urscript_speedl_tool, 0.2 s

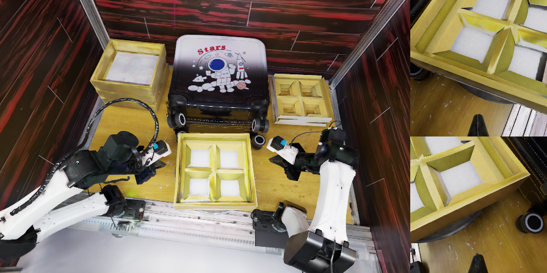R 237 708 280, -60 72 34, 47 -2 88, 0. L -132 705 261, 66 70 26, 37 -1 -93, 0. Camera 914, 1 89 46, 100 -1 0

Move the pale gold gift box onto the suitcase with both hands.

speedl(in_tool([0.001, 0.002, 0.002, 0.00, 0.02, 0.00]), a=5) # right
rq_move(255) # right
speedl(in_tool([-0.002, 0.001, 0.001, 0.00, 0.00, 0.00]), a=5) # left
rq_move(255) # left
